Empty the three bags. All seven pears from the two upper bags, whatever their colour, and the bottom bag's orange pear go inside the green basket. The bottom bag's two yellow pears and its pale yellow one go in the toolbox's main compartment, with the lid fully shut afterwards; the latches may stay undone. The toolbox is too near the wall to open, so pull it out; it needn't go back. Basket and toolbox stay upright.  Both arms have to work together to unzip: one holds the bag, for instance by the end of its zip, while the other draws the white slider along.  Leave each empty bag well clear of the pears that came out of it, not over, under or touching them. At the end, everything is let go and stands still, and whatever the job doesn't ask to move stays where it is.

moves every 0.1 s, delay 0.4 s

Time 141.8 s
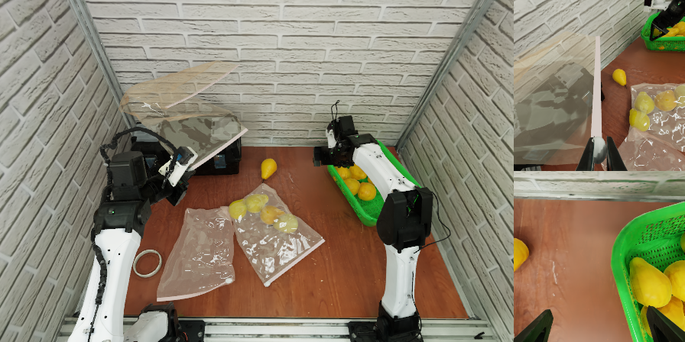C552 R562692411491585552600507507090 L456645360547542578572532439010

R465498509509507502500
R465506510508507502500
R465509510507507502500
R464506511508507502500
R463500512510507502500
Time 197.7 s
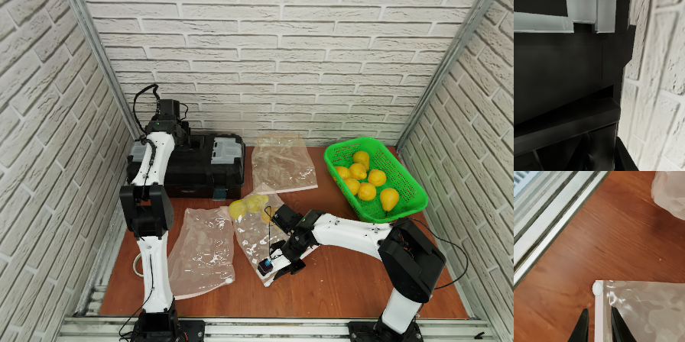C552 R512715313454582467441500581021 L434682428501577564501436577023

L503452519518500500490
L503452519518500500490
L502452519518500500490
L502453519518500500490
L502456518517500500490
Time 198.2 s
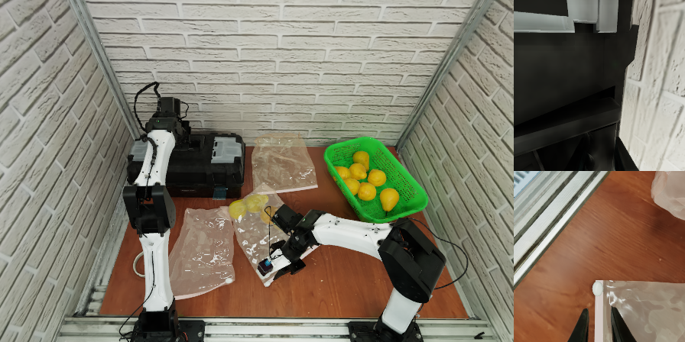C552 R512715313454582467441500581021 L434682429501578563501437578023

L501464514514500500490
L500471511511500500490
L499474509510500500490
L498477507508500500490
L498481505507500500490
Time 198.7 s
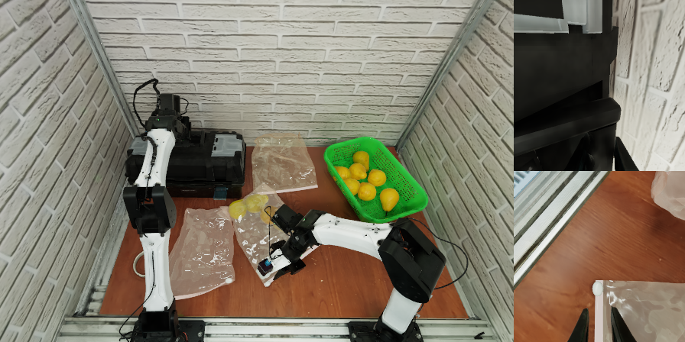C552 R512715313454582467441500581021 L434678431501574567501433574023

L498484503505500500490
L498487501504500500490
L498489499
L499489499
L500490499
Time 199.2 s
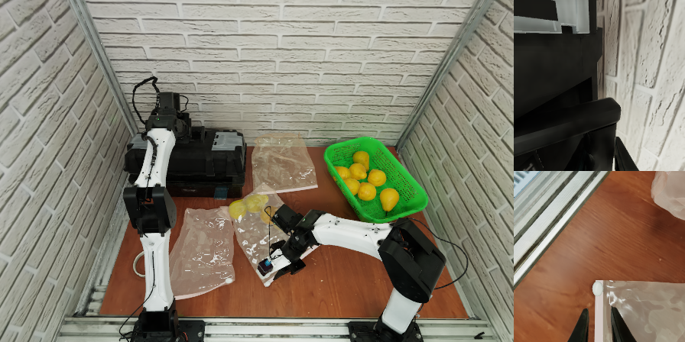C552 R512715313454582467441500581021 L435674434501570572501428570023

L500492498
L500494499
L500497499
hold
L500505501
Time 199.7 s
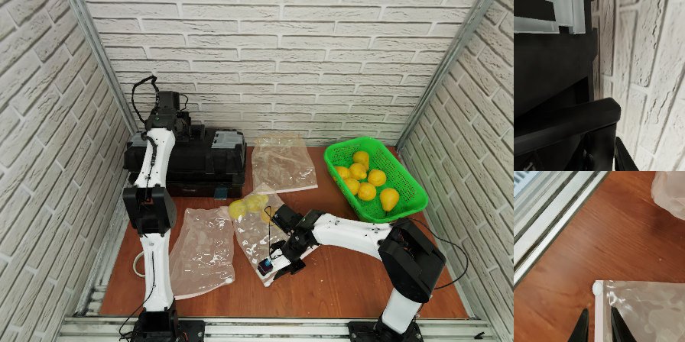C552 R512715313454582467441500581021 L435672434501568573501427568023

L500507501
L500507501
L500507501
L500507501
L500506500
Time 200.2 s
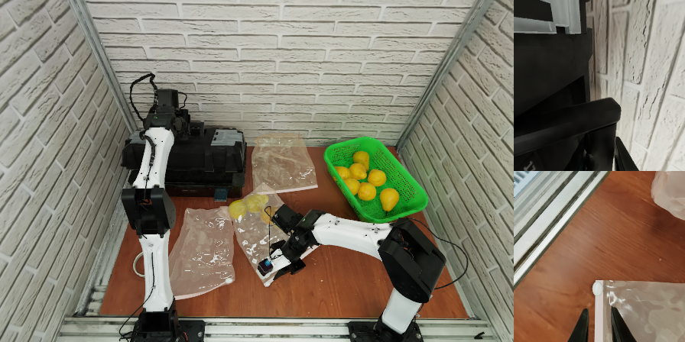C552 R512715313454582467441500581021 L435669433502567574501425567023

L500506500
L500500495498500500523
L500494491498500501523
L499487473501500500515
L499494464503500500500
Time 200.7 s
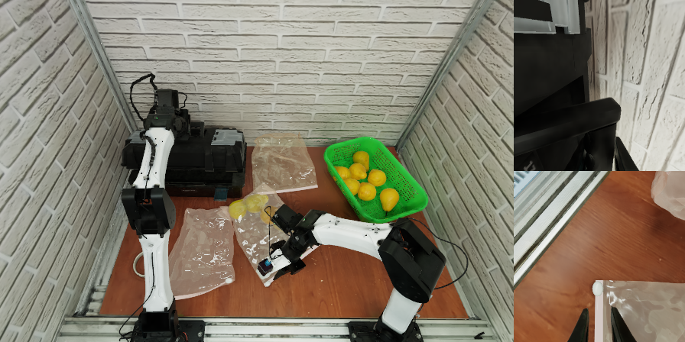C552 R512715313454582467441500581021 L435669434502566575501425566023

L498499456502500500493
L499516458497500500494
L498563469484500499500
L496612491470499499493
L495632508463499499493
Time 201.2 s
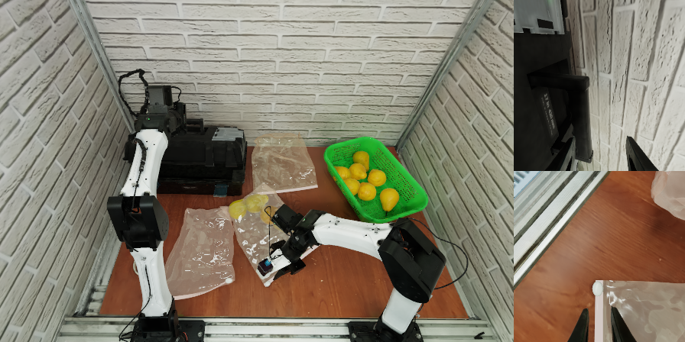C552 R512715313454582467441500581021 L435647424502550586502414550044

L495631514462499499500
L495626513463499499500
L495627513462499499500
L495628512462499499500
L496623511463500499500
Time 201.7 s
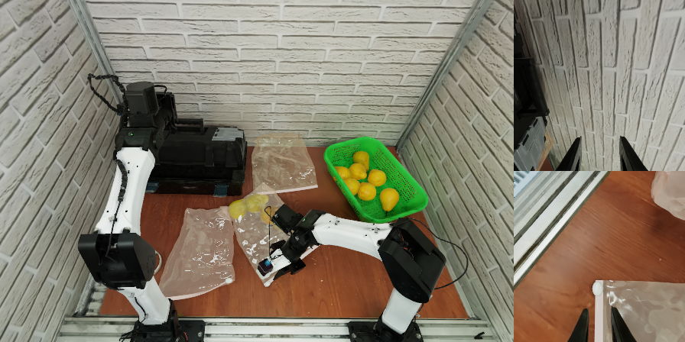C552 R512715313454582467441500581021 L436625411502527596503404527033

L497609507466500499500
L499586502472500499500
L500561483479500499500
L500542465485500499500
L500526454490500499500
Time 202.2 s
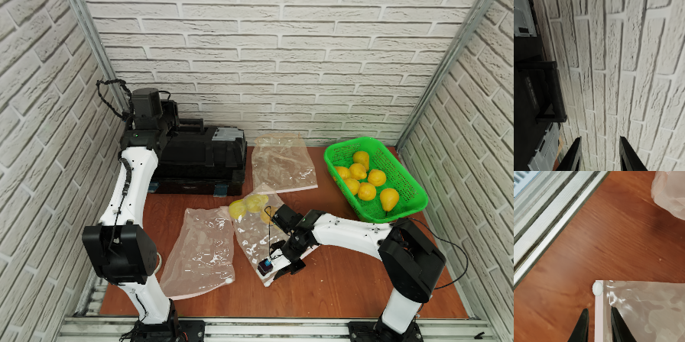C552 R512715313454582467441500581021 L435638414501537593502407537033

L500506449497500500491
L500497450503500500491
L500501458503501500495
L499514463502501500488
L499522467502501500489
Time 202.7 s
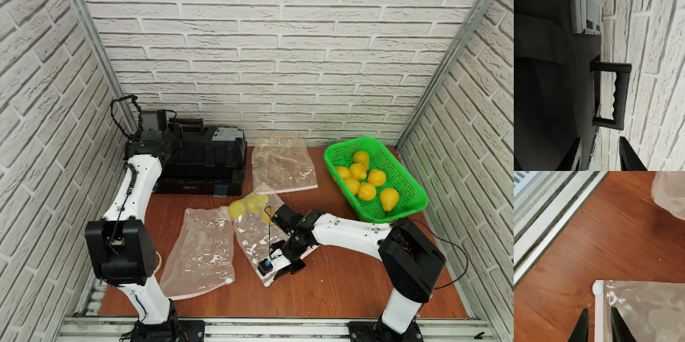C552 R512715313454582467441500581021 L435658407502554584501416554031

L500527466502501500494
L501529470504501500493
L501528476507500500493
L501525483507500500500
L500528492508500500500
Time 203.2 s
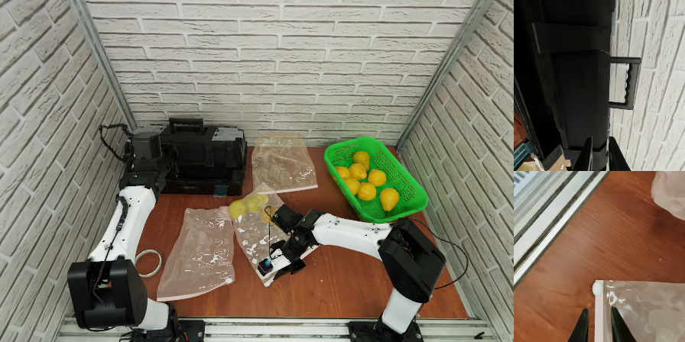C552 R512715313454582467441500581021 L434661389501549587501413549014

L500528500509500499500
L500529503509500499500
L500518504507501499500
L500515507506500499500
L500513508506500499500
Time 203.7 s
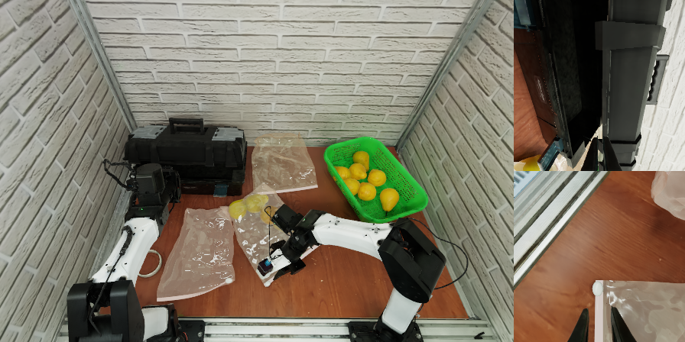C552 R512715313454582467441500581021 L434675380501543590501410543004

L501519507504500499500
L501522505
L501518504501500499500
L501515503
L502516502500500498500
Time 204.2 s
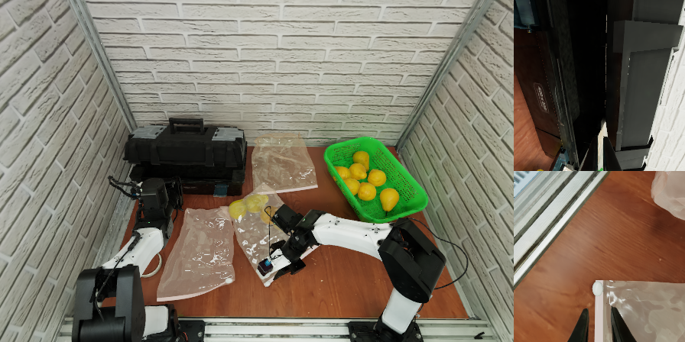C552 R512715313454582467441500581021 L434682382501533594502406533004

L502517502
L502519502498500498500
L502518502
L502517500497500498500
L502514499497500498500
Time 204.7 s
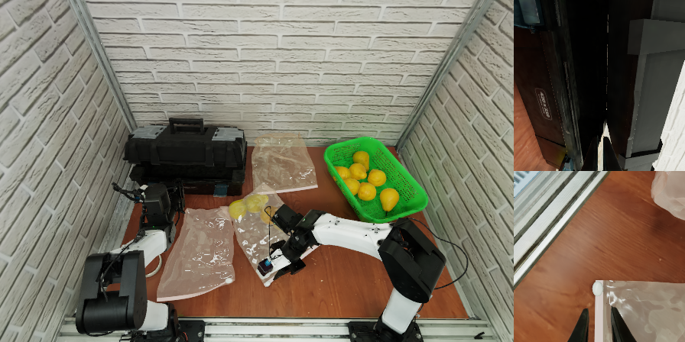C552 R512715313454582467441500581021 L433687383501529596502404529004

L502512499496500498500
L502513499495500498500
L502515499494500498500
L502515499494500498500
L502514499495500498500
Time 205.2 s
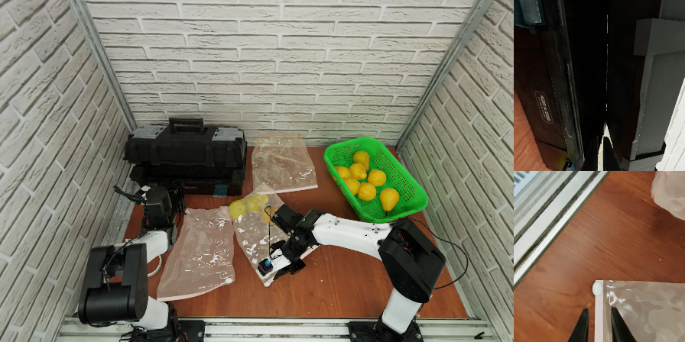C552 R512715313454582467441500581021 L433688384501526597502403526004

L502511498496501498500
L501508498497500499500
L501505499
L501504499
L500502499
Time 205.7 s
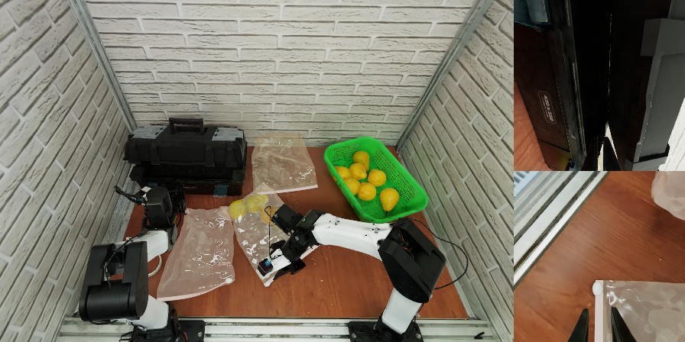C552 R512715313454582467441500581021 L433690384501528596501404528004

hold
hold
L501501511502501500500
L502501522504501500500
L503499532506501500500
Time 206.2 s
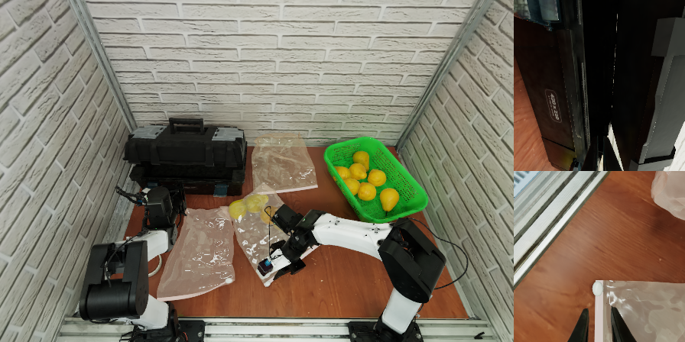C552 R512715313454582467441500581021 L433691384501530595501405530004

L503486539511501500500
L504476542515501500500
L504475542516501500500
L503477531514501500500
L503476522512501501500
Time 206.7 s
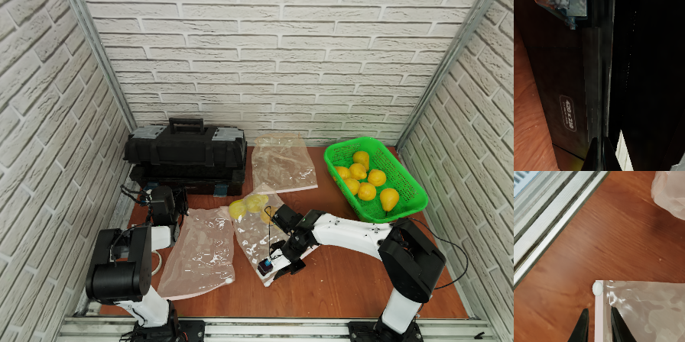C552 R512715313454582467441500581021 L434699388502534594500406534004

L502460515514501501500
L502446515517501500500
L502433519522501500500
L502421522528500500500
L502422521527500500500
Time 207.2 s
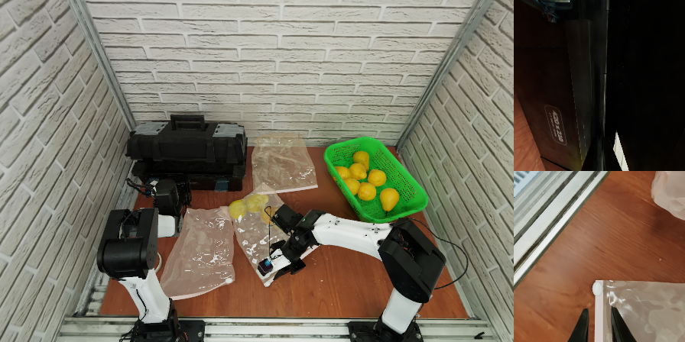C552 R512715313454582467441500581021 L434699397503528596500404528004

L502419523532500501500
L502431519530500500500
L501437522528500500500
L502441526526500500500
L502436529525500500500
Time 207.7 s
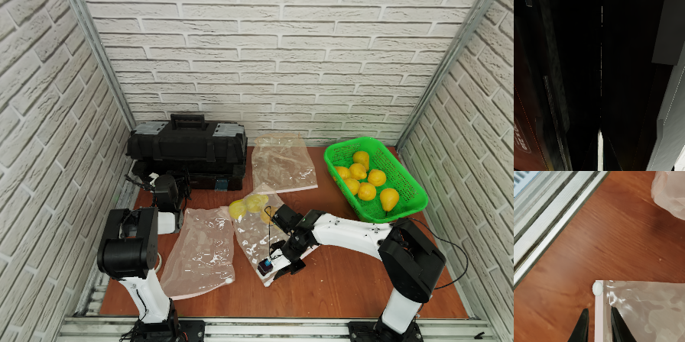C552 R512715313454582467441500581021 L435689402503515599500401515004

L502425531525500500500
L501424522525500500500
L500427512524499500500
L500426514523499500500
L500422523523499500500
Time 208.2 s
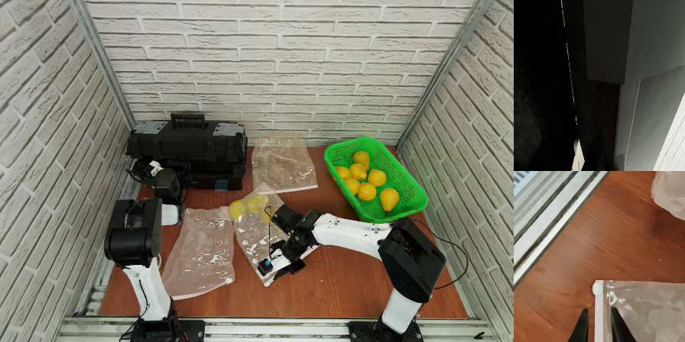C552 R512715313454582467441500581021 L435681410504500600499400500003

L500423521522499500500
L501422523522499500500
L501427525520499500500
L501432521519499500500
L500441510517499500500
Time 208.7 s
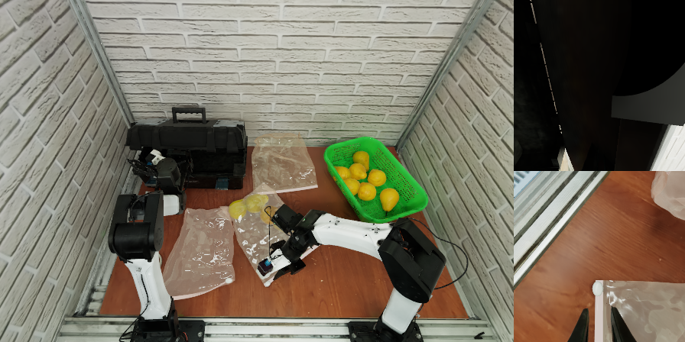C552 R512715313454582467441500581021 L436674419504493600499400493003

L500450500515499500500
L500452498515499500500
L500452498515499500500
L500452498515499500500
L500453498515499500500
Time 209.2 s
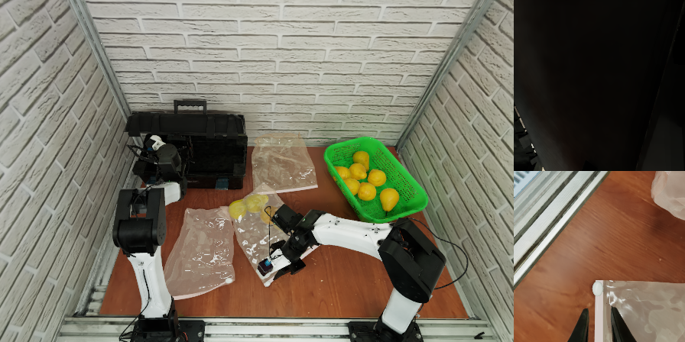C552 R512715313454582467441500581021 L436666427504488599499401488003

L500455497515499500500
L500457495515500500500
L500460494514500500500
L500464493513500501500
L501467493512500501500
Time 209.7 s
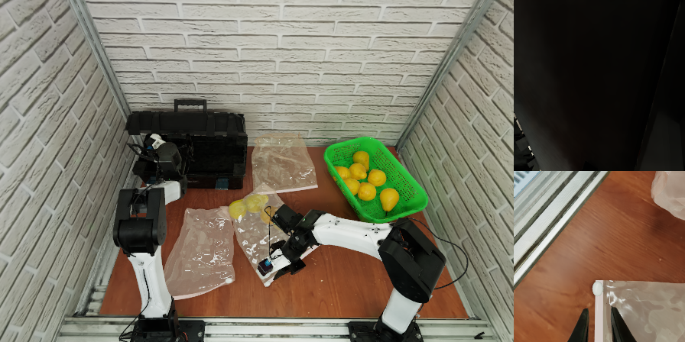C552 R512715313454582467441500581021 L436664428503487599499401487003

L501469493511500501500
L501471493510500501500
L500474494509500500505
L501476494509500500505
L500477494508500500500
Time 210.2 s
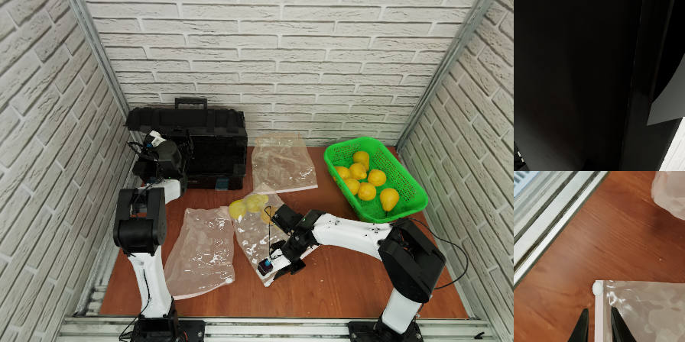C552 R512715313454582467441500581021 L436661428503484599499401484002

L501478495508500500500
L500479495507500500500
L500479495507500500500
L500479495507500500500
L500480495507500500500
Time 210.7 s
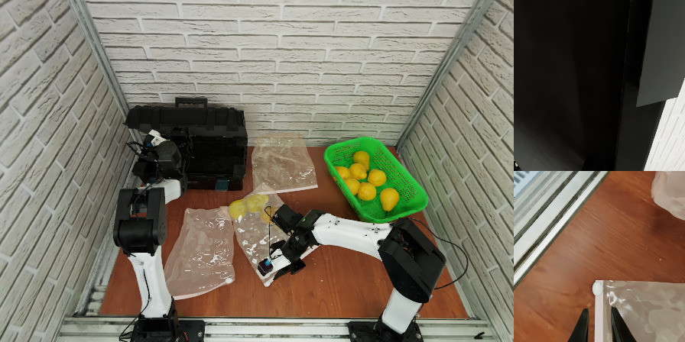C552 R512715313454582467441500581021 L436660428503482598499402482003

L500481495507500500500
L500483496506500500500
L500486497506501501500
L500488497505500500500
L500490498505500500500
L499491498505500500500
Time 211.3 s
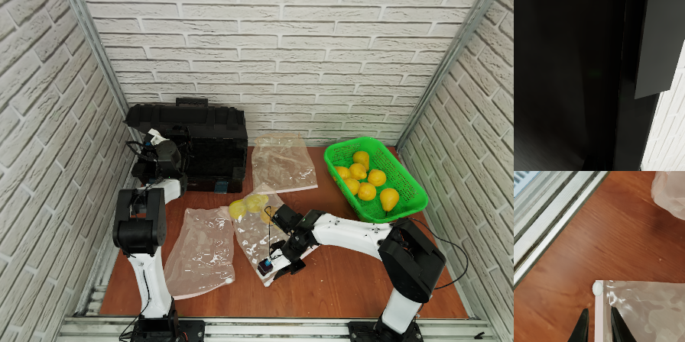C552 R512715313454582467441500581021 L436658427503480598499402480003

L500491498505500500500
L500490498505500500500
L500491498505500500500
L500491498505500500500
L500490498505500500500
L500491498505500500500
L499491498505500500500
L500491498504500500500
L500491498505500500500
R494513494 L500495496503500500500
R488525487499501499500 L499500495501500501500
R487529485 L499502494
R491529491 L500511494496501501500
R494524500 L501520493492502501500
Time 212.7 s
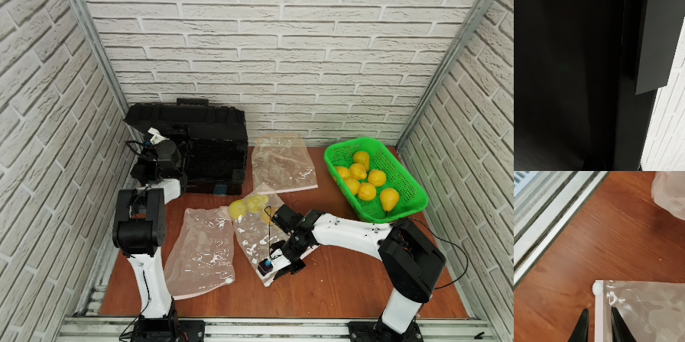C552 R512715313454582467441500581021 L436657427503480598499402480003

R496522504 L501520493492502501500
R497522503 L502520493493502501500
R499519501 L502521479492502501500
R499513501 L502522464490502501500
R500509501 L502523466490502501500
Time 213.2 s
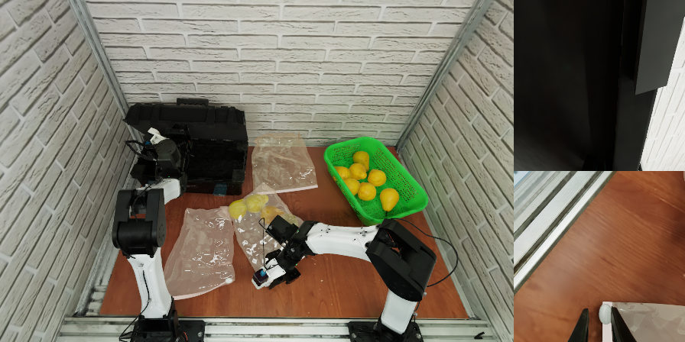C552 R508722309454582465440501580021 L436657427503481598499402481003

R500508500 L500525465489501501500
R501508500 L500533463487501501500
R501508500 L498579480474501501500
R501508500 L498619506463501501500
R501508500 L497637526458500500500
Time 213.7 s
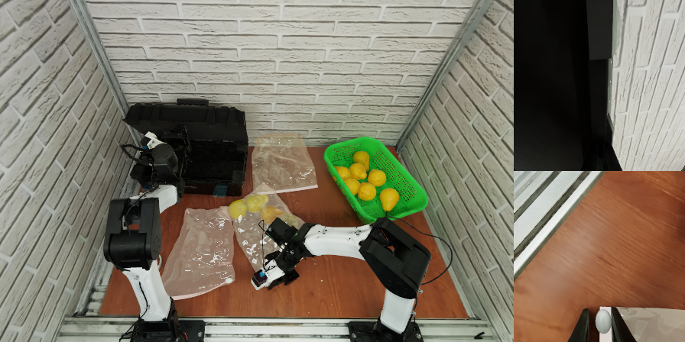C552 R508725309454582466441500581021 L437648417504477597499403477004

R502508499 L498641529457500500500
R503508499 L498639529457500500500
R503508499 L498638529457500500500
R503508499 L498630527459500500500
R503508499 L498611521464500500500
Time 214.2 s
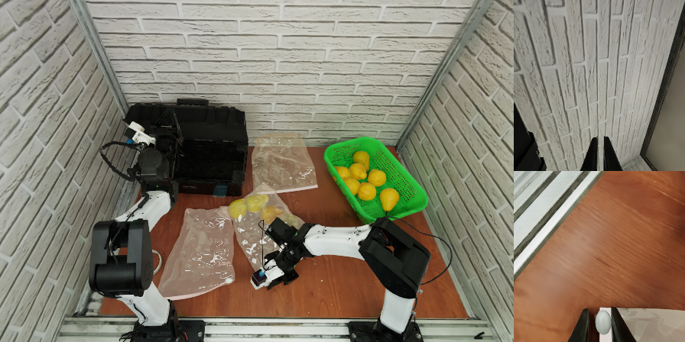C552 R507725309453581466442500581021 L437627403504457590500410457004

R504508499 L498586515471500501500
R504508499 L499560507478500501500
R504508500501500498479 L500540504484500500500
R504508499501500498479 L500528502488500500500
R504508499500500497490 L500522502490500500500
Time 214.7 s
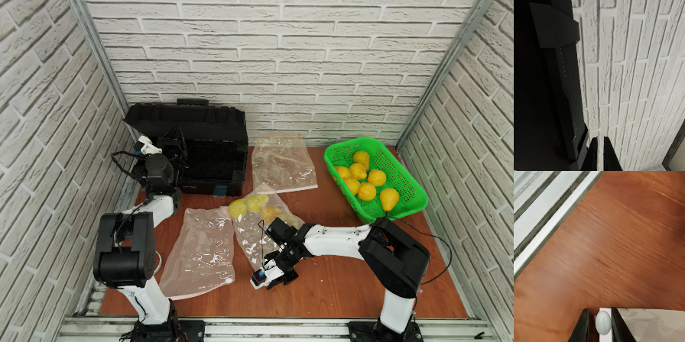C552 R507725309453581466442500581021 L437649408504477597499403477004

R505507499500499497491 L500520502491500500500
R505507499501499497491 L500520502491500500500
R505507499 L501520487490501500500
R505507499 L501519471489502501500
R505507499 L502513463490503502500
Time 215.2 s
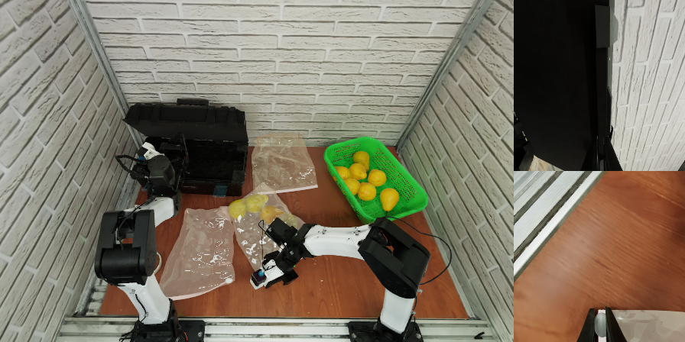C552 R507725309452581466442500581010 L437657409505486599500401486004

R505507499 L507497460496507505510
R505507499500500497491 L512491460500512508510
R505507499500500497491 L512497468499512507505
R505507499500499497491 L515501467498514508509
R505507499500499497491 L518500465499517510509
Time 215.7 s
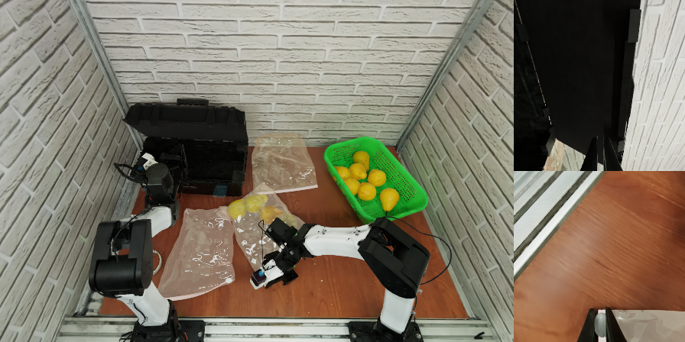C552 R507725309452581466442500581010 L437664401507496600501400496007

R505507499500499497491 L516501469499514508505
R505507499500500497491 L517498466500516509509
R505507499500500497491 L519500463499517510509
R505507499500500497491 L516502467498515508505
R505507499500499497491 L517502467499515509509
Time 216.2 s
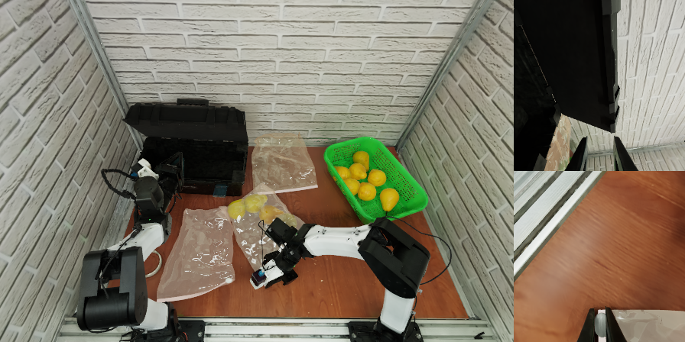C552 R507725309452581466442500581010 L440661387522495597510401493022

R505507499500499497491 L517504469498515508509
R505507499500500497491 L516507468497514508500
R505507499500500497491 L513506477497511505500
R505507499500500497491 L512506480497510505509
R505507499500499497491 L510509483496509504508
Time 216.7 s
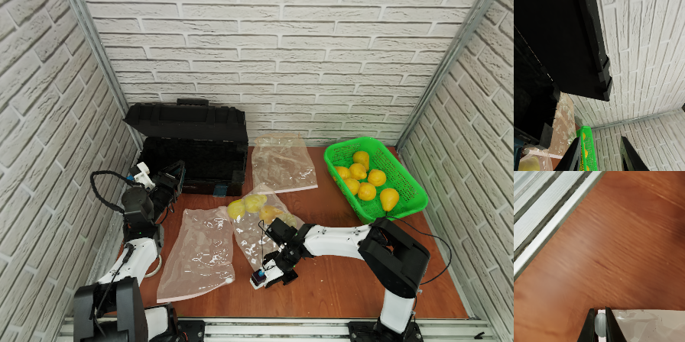C552 R507725309452581466442500581010 L444658374539495592520403487037

R505507499500499497491 L508508482496507504500
R505507499500499497491 L508505483497506503500
R505507499500500497491 L507505486497506502500
R505507499500500497491 L506506488497505502500
R505507499500500497491 L505507489496505502500
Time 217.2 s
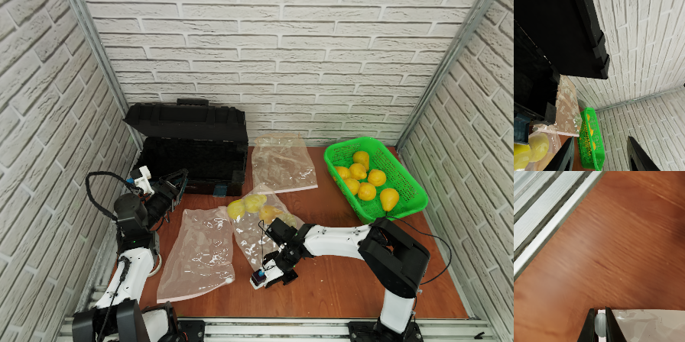C552 R507725309452581466442500581010 L448658366550498587525405483047

R505507499500499497491 L505506488497504502500
R505507499500499497491 L505505489497504501500
R505507499500499497491 L504505492497503501500
R505507499500500497491 L502505495497502500500
R505507499500500497491 L501505497497501499500
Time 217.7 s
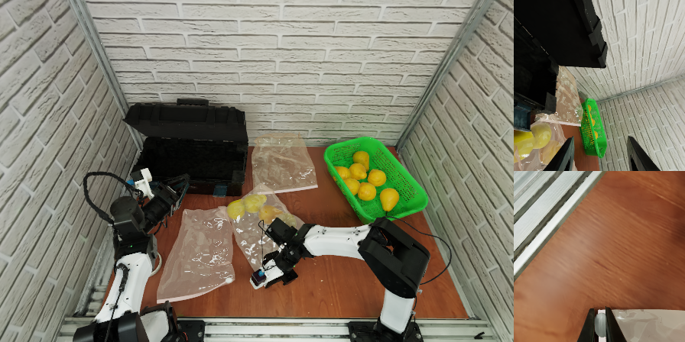C552 R507725309452581466442500581010 L449658362555500583528406481047

R505507499500500497491 L501504497497500499500
R505507499500500497491 L501504498497500499500
R505507499500499497491 L501504498497500499500
R505507499500499497491 L501503498
R506507499500500497491 L501502499
